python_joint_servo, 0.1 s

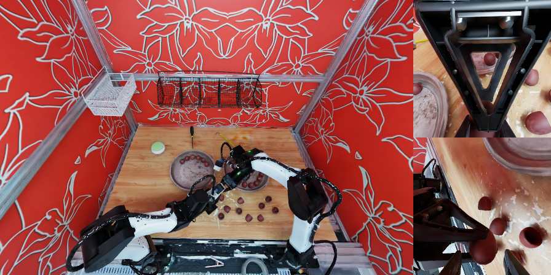R joints 30 111 82 -59 -49 -13, 246 -11 109, -37 67 -65, 53 -42 -74, 42. L joints -54 79 26 24 -10 8, 233 11 98, 63 -62 -47, -76 -62 -20, 29. Camera -92 60 861, 66 0 -75, 1 -100 1
right.servo_j([0.532, 1.931, 1.424, -1.029, -0.862, -0.226])
right.gripper.move(0.042)
left.servo_j([-0.950, 1.377, 0.456, 0.416, -0.174, 0.141])
left.gripper.move(0.029)

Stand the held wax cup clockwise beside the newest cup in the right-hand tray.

right.servo_j([0.556, 1.969, 1.447, -1.028, -0.857, -0.228])
left.gripper.move(0.023)
